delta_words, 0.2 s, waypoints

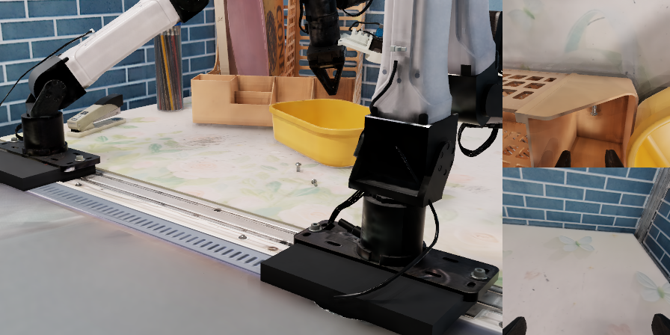R 392 174 849, 70 19 69, 72 -15 -68, 94. L 158 209 1217, 19 97 18, -19 22 -96, 23. Camera 296, 0 30 96, 100 0 0

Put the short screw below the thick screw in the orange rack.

R right 0 tipaway 0 L left 27 up 73 near 18 tipright 1 open 1
